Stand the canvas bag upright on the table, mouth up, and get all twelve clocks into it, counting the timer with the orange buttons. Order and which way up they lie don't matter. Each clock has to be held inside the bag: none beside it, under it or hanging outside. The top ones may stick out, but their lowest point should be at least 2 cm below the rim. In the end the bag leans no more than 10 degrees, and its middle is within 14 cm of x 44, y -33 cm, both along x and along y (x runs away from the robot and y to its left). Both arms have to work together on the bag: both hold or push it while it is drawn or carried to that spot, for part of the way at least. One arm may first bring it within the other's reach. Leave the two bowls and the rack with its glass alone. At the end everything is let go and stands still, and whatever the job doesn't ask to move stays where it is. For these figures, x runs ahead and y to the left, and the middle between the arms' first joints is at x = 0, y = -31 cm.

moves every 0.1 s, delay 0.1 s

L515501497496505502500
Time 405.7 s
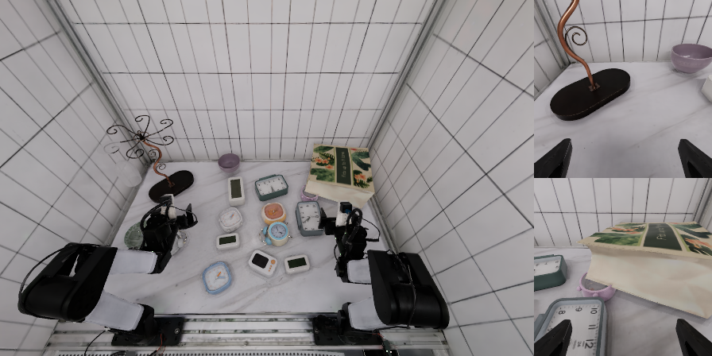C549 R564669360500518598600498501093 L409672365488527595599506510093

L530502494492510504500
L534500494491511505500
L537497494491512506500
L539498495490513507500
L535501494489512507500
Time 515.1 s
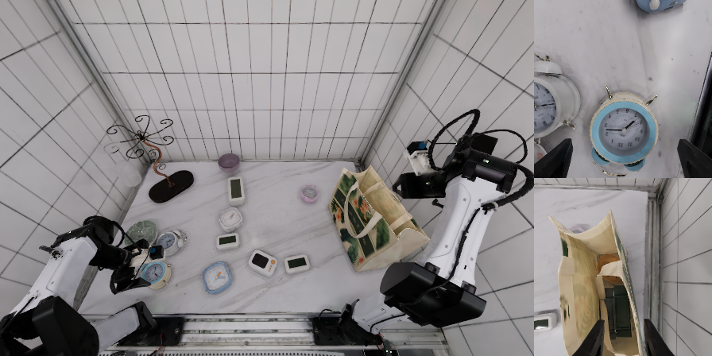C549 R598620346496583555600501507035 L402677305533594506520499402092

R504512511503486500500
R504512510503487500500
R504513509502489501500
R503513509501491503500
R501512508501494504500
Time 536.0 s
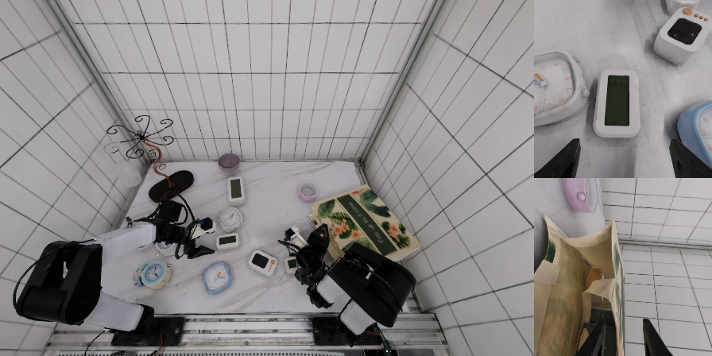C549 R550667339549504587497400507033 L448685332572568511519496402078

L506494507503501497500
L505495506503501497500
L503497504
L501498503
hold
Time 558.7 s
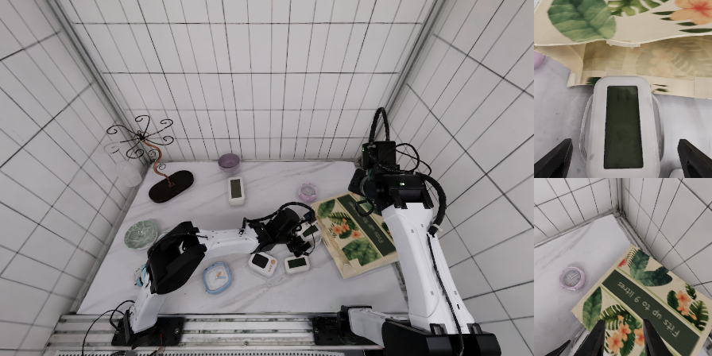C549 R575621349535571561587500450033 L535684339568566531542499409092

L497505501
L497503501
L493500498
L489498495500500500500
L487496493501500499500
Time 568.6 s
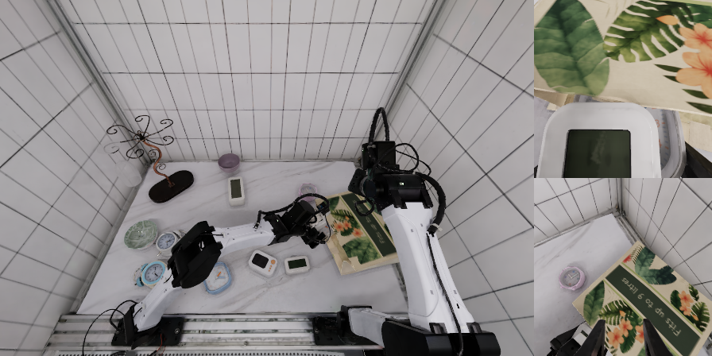C549 R575621349535571561586500450033 L549682345571564530545492411087

L509523501497500504500
L507524500497500504500
L508523500497500504500
L511523501497501503500
L511523500497501503500
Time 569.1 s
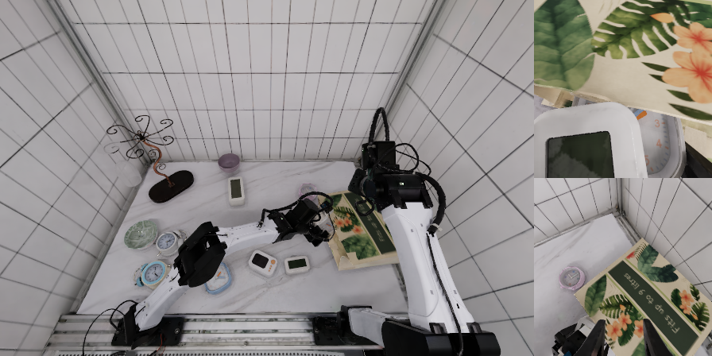C549 R575621349535571561586500450033 L552682347570565530545493411086

L509523499497501503500
L506523497497501504500
L504522496497501503500
L504522496497501503500
L504522496497501503500
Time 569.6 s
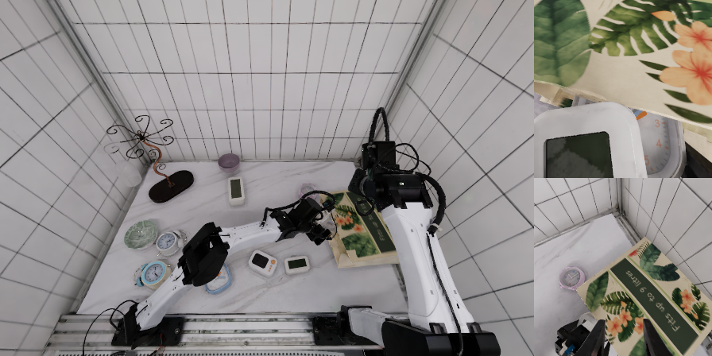C549 R575621349535571561586500450033 L554683348570565531546493411086

L504522496497501503514
L503520495497501503506
L499517495497500503505
L498512497497500502500
L497510497498500502500
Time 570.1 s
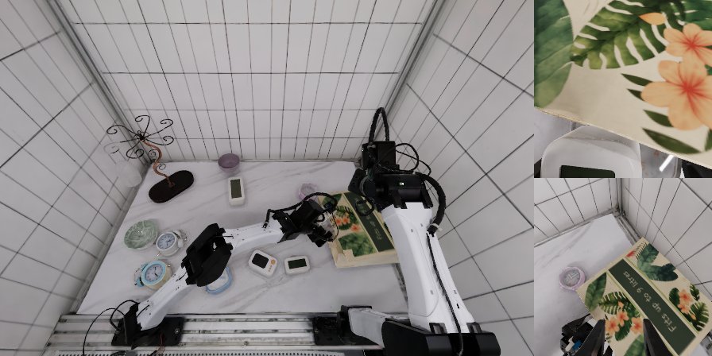C549 R575621349535571561586500450033 L555685347569565530545493411092

L497510497498500502500
L498509497
L498508498
L497507499
L497505499
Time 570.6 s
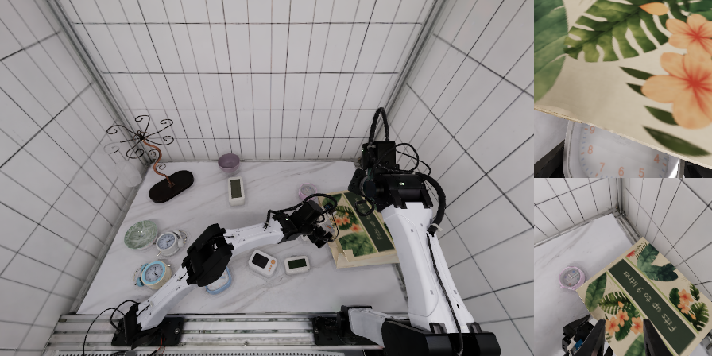C549 R575621349535571561586500450033 L555687347569566529545492411092

L498503499
L498503499
L498503499
L498502499
hold
hold
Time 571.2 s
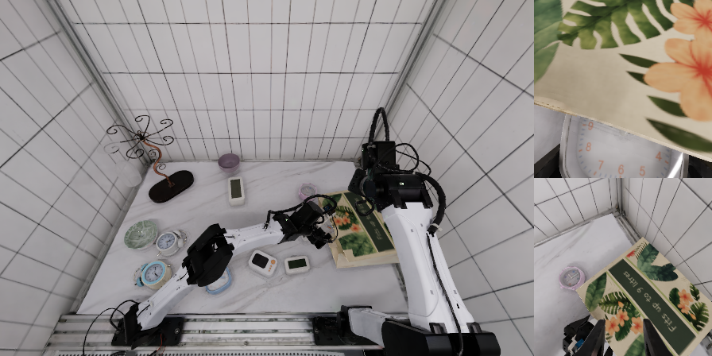C549 R575621349535571561586500450033 L554689346568568529545492411092

L500497501
L500497501
L500497501
L500497501
L501496501
L501496502
L501496501500500499495
L501496501500500499495
L501496501500500499493
L501496501500500499495
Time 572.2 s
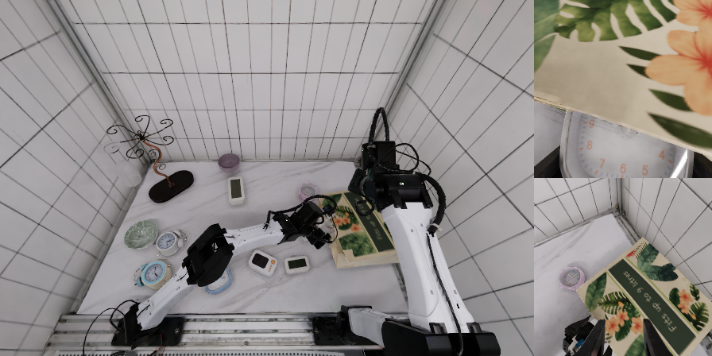C549 R575621349535571561586500450033 L554689346568568528545492411088

L501496501500500499495
L501497501
L501497501500500499506
L501497501
L501497501
L501497501
L501497501
L504496502
L508495503
L510496504
L511501504
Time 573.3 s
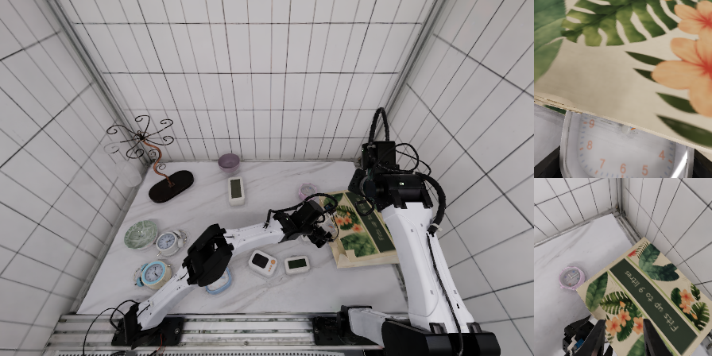C549 R575621349535571561586500450033 L556686347569566528545491411088

L509510502
L508513501499500504500
L505512499499500504500
L502510498500500503500
L500509497
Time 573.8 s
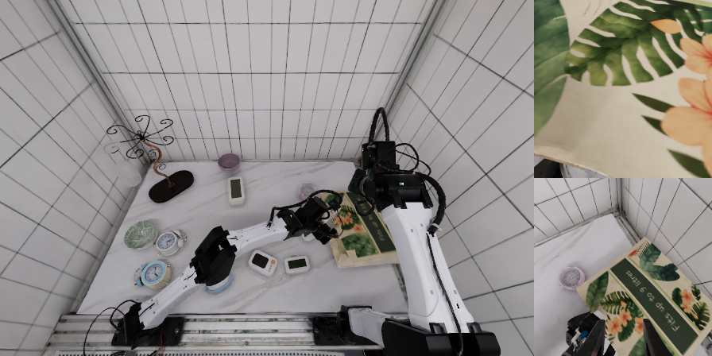C549 R575621349535571561586500450033 L560685349569566529545491411088

L500509497
L500509497500500502514
L500509497500500502505
L500509498
L500508498
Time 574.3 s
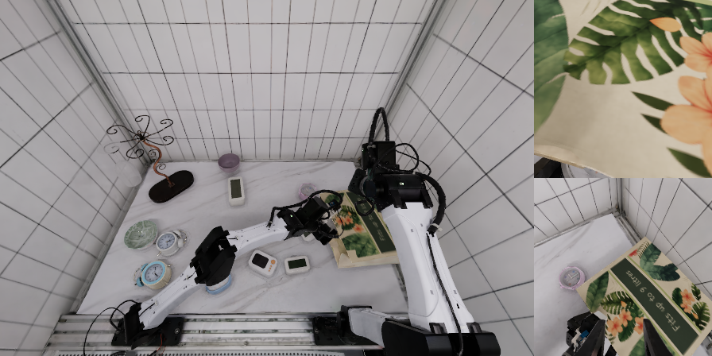C549 R575621349535571561586500450033 L560685349569566528545491411092

L500508498
L500507498
L500506500
L499504501
L499502502
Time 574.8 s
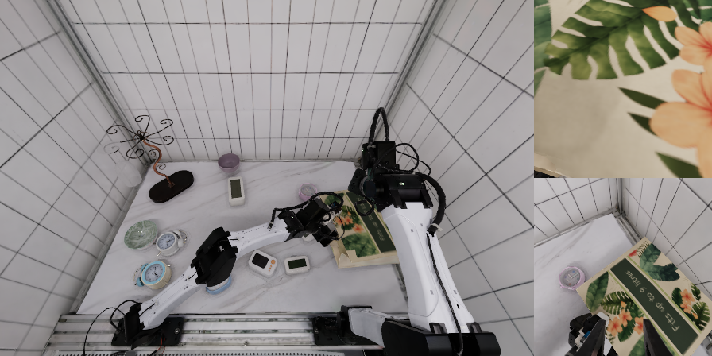C549 R575621349535571561586500450033 L560687347569567527545491411092

hold
L500497501
L500496501
L493495498
L485494495
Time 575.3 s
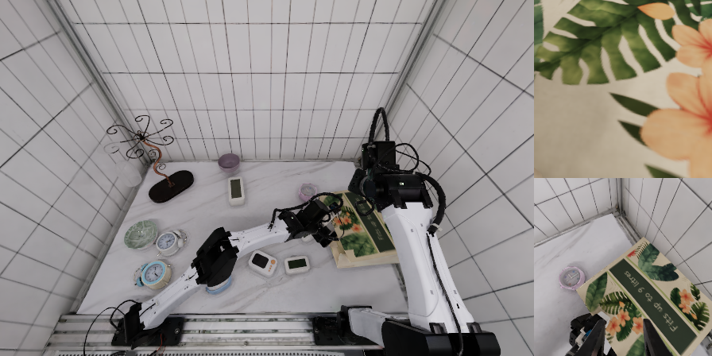C549 R575621349535571561586500450033 L560688347568568528545491411092

L478490492
L473480491
L468473489501501503500
L467464489501502505500
L463459488502503506500
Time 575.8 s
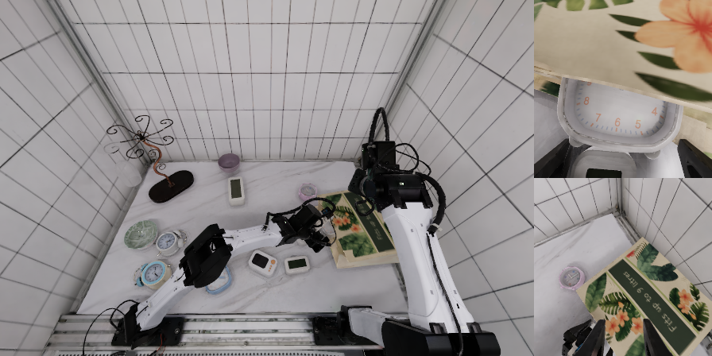C549 R575621349535571561586500450033 L551690343565571527546491411092

L459457488502503507500
L457462487502503507500
L469472494502502505500
L470482495501502505500
L472488496500501505500
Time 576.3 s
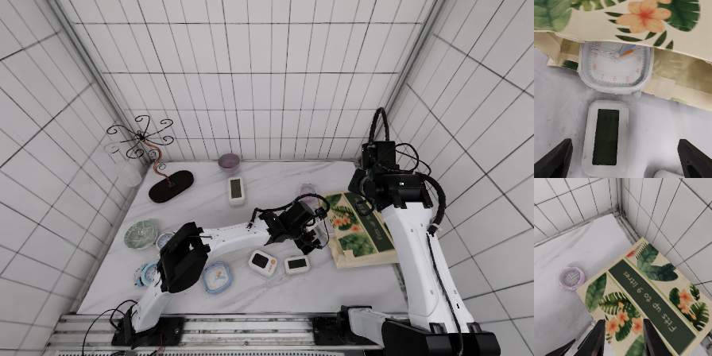C549 R575621349535571561586500450033 L540680337561575524542495409092

L469490494500501506500
L473483496501501504500
L477478498
L480478499
L481482500502500501500
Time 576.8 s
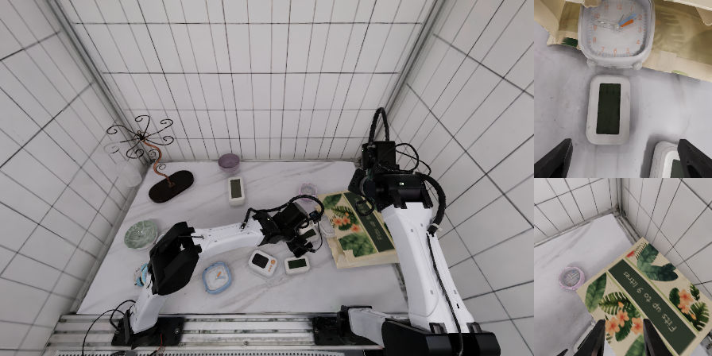C549 R575621349535571561586500450033 L532681334556580522540497409092

L483483500
L483484500501500501500
L482484500
L484483501501500501500
L487483502
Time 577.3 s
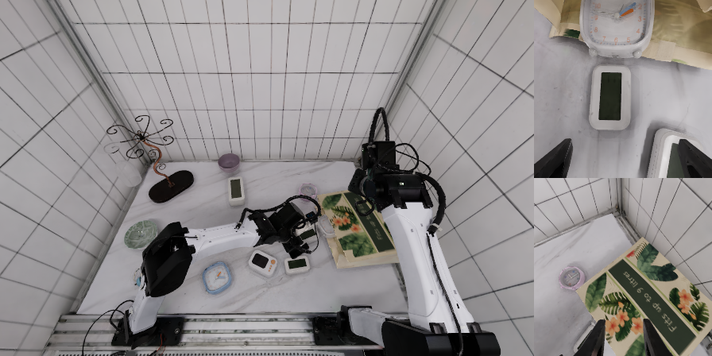C549 R575621349535571561586500450033 L529680333555581522540498408092

L490484502
L491484502
L492484502
L493485502
L495491501
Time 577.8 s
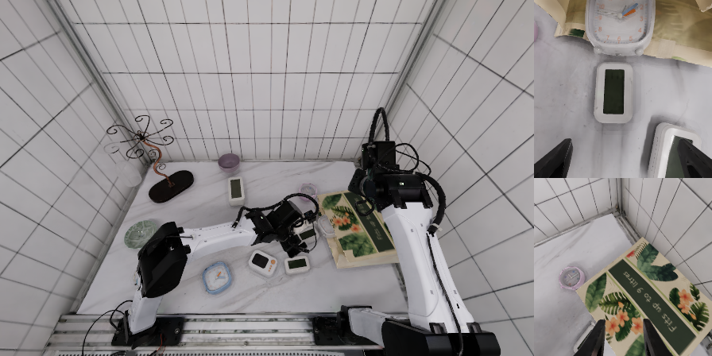C549 R575621349535571561586500450033 L527676334555580523540499408092

L497499500
L498505499
L499505499
L500503500
L501502500
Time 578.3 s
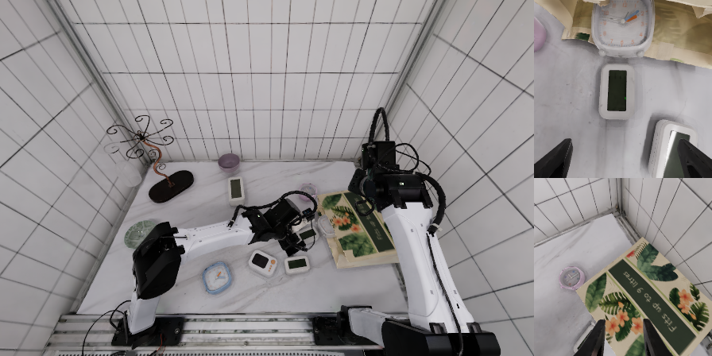C549 R575621349535571561586500450033 L526675333555581523540499408092

L501502500
L501502500
L501502500
L501502500
L501502500
L508513508502500495481
L514525515505501490481
L516531518506502488490
L519538518504502490500
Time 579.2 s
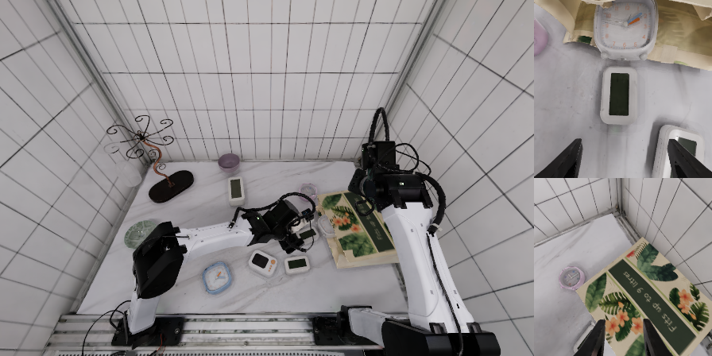C549 R575621349535571561586500450033 L526679335558578525540500408074

L523538514503502491500
L522528509502503493500
L519525505502503494500
L517523503501502496500
L514515502501502496500
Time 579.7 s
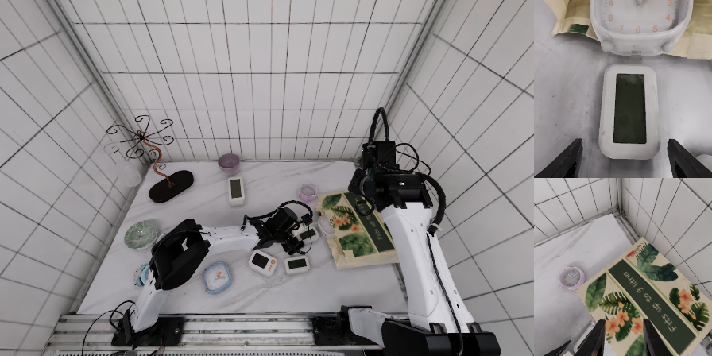C549 R575621349535571561586500450033 L531692340562574527540500408074

L511510500500502497500
L510502500501502497462
L509499500501502497462
L508500500500502497481
L508500500500502497483
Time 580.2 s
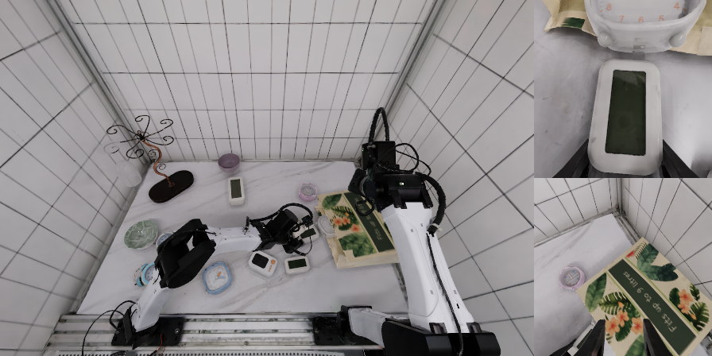C549 R575621349535571561586500450033 L532696341562573527540500408054

L508500500500502498483
L506500499500501498483
L503500500
hold
hold
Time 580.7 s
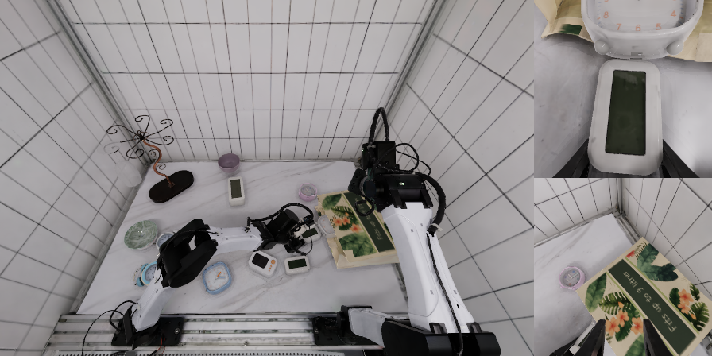C549 R575621349535571561586500450033 L534696341564572527539499408054

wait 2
L496487498
L493474497
L493462496499502500490
L494450496498505498490
L503441497497509495490
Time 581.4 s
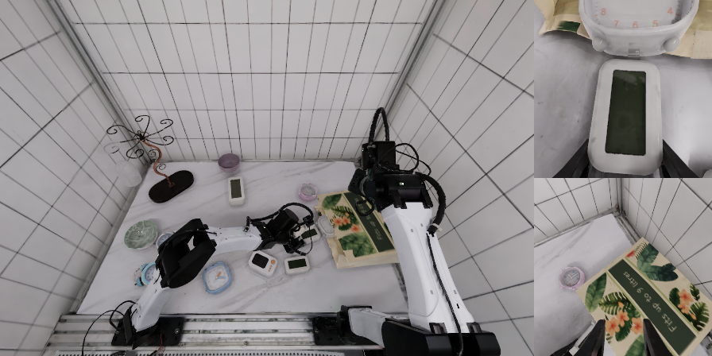C549 R575621349535571561586500450033 L532694339563574524537498407054

L510437500496513492490
L507450501497510494490
L501467497498507497490
L496482493498504500490
L495486493499503500490
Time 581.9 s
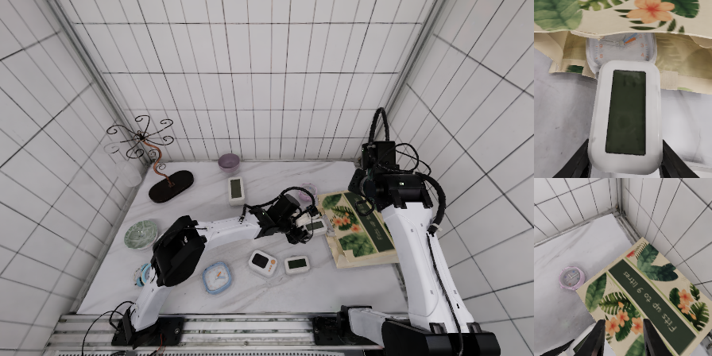C549 R575621349535571561586500450033 L536681341570570516529492405054

L497484496
L498483497
L498483498
L499483500
L499488500
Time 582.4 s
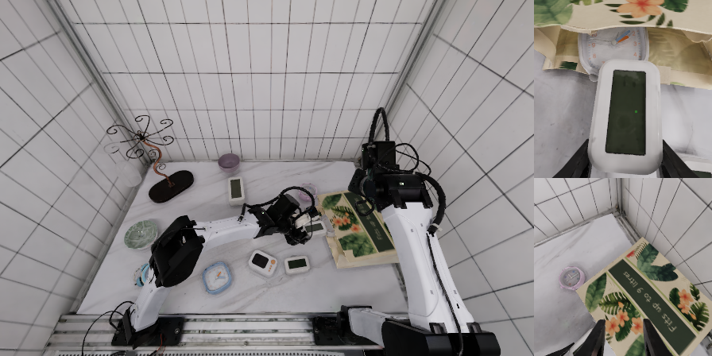C549 R575621349535571561586500450033 L535680339570570513527491404054

L499496500
L499503501
L499505501
L499505501
L499505500
L499505501
L499505501
L499505501
L500504500
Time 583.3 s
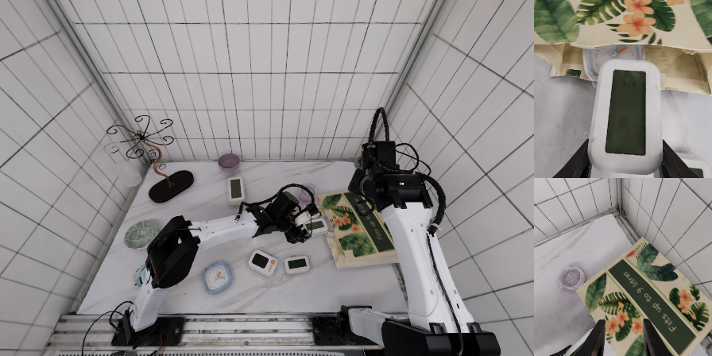C549 R575621349535571561586500450033 L535676340571569514527492404054

L500504499
L500504499
L501507500498499503490
L503509500497499504490
L504511501497498506490
L507512502497498507490
L504512502497498506490
L501512502498497505490
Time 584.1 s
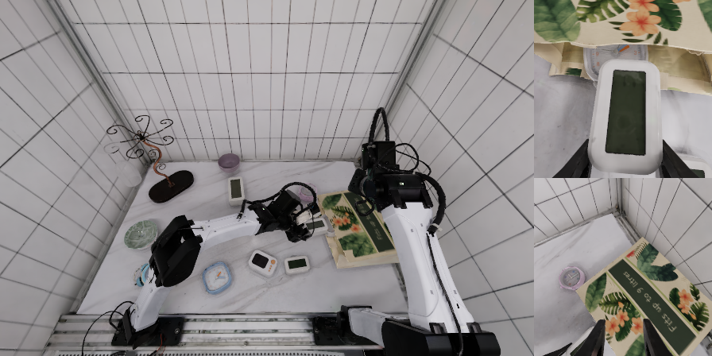C549 R575621349535571561586500450033 L536677340569572513527491404054

L500511500498498504490
L501508501499498503490
L502508501499498502490
L502507501
L502506501
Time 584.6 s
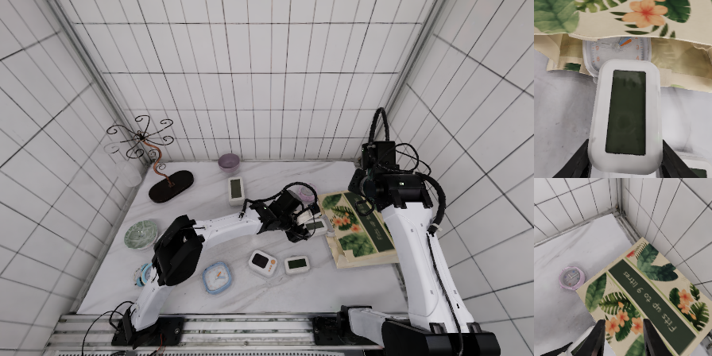C549 R575621349535571561586500450033 L536679341567574512528490405054

L502503500
L502500500
L502498499
L501499499
hold
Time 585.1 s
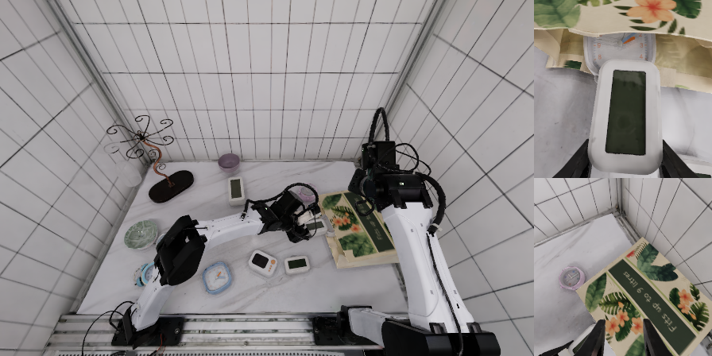C549 R575621349535571561586500450033 L536680341566574513530490405054

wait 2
L506499501
L512497502501500501490
L518497503
L520499503
L520503502
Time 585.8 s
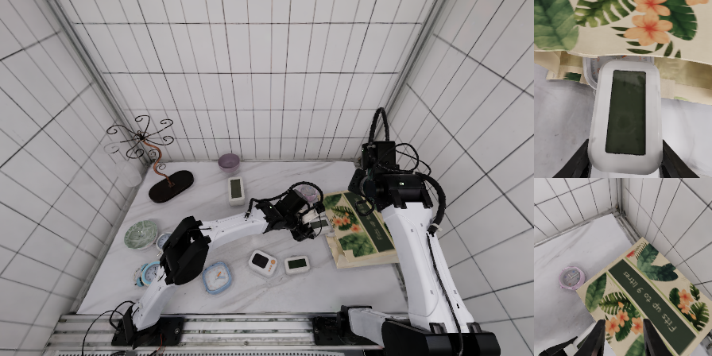C549 R575621349535571561586500450033 L541678342566573514529492405054

L519505503
L516506503498500503490
L514505502498500503490
L510505501498500503490
L504506500498500503490
